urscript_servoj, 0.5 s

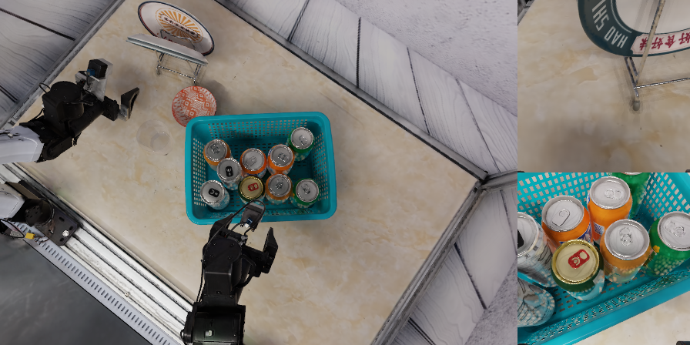R joints 35 63 51 -34 13 13, 286 -156 204, 69 20 -69, 27 -96 -1, 78. L joints 2 87 24 34 -6 0, 382 336 85, 87 13 -48, 11 -99 -6, 88. Camera 277 -188 960, 15 11 -98, 59 -81 0
servoj([0.6033, 1.1009, 0.8939, -0.5911, 0.2201, 0.2344]) # right
rq_move(30) # right
servoj([0.0291, 1.5165, 0.4195, 0.5867, -0.1098, 0.0024]) # left
rq_move(0) # left

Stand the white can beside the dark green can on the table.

servoj([0.8267, 1.2314, 1.1382, -0.8651, 0.2952, 0.3922]) # right
rq_move(29) # right
